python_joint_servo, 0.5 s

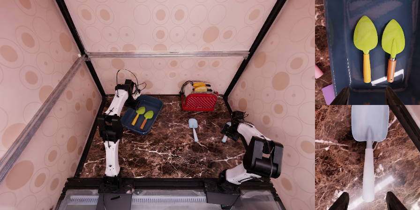R joints -13 89 53 -37 7 18, 302 -422 76, 25 -20 -95, -61 -79 1, 53. L joints -6 127 124 -73 5 18, 479 239 157, 22 -10 -97, -41 -91 0, 48. Camera -120 67 905, 64 0 -77, 0 -100 0
right.servo_j([-0.219, 1.554, 0.934, -0.640, 0.119, 0.318])
right.gripper.move(0.053)
left.servo_j([-0.104, 2.209, 2.162, -1.278, 0.080, 0.306])
left.gripper.move(0.048)

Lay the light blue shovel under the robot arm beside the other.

right.servo_j([-0.244, 1.577, 0.951, -0.630, 0.109, 0.322])
right.gripper.move(0.054)
